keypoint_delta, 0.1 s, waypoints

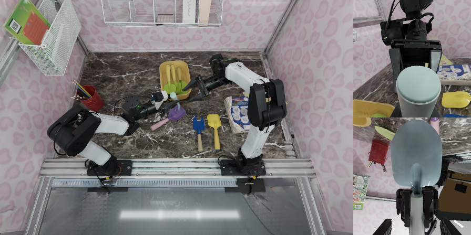R 45 696 472, -88 40 -25, 36 24 -90, 52. L -10 680 442, 92 -4 40, 39 23 -89, 23. Camera 877, -1 89 46, 100 1 0

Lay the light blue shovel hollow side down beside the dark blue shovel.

R500499499499501505502504497 L500500500491497521509507481
